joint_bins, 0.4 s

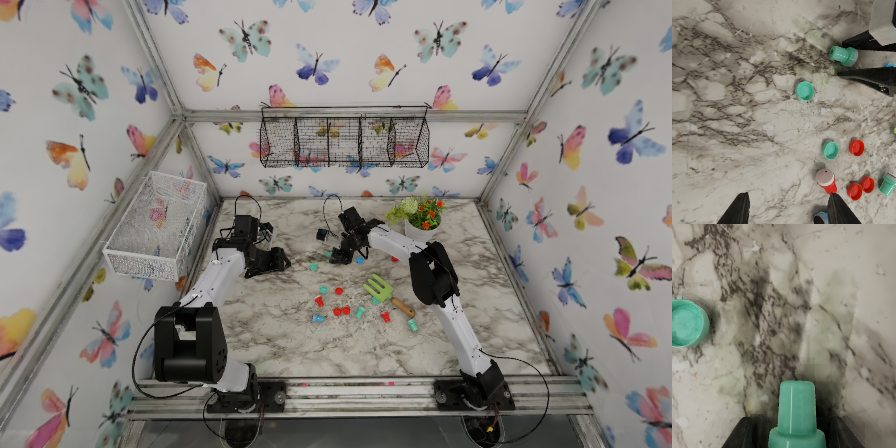R joints 35 144 119 -40 -20 -36, 443 69 14, 13 51 -85, 96 -27 -1, 42. L joints -1 86 63 -45 23 -7, 331 234 137, 35 -40 -85, -6 -91 41, 47. Camera -128 75 887, 64 -1 -77, -1 -100 1

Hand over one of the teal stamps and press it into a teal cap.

128 127 126 129 128 128 44 114 132 127 145 151 109 125
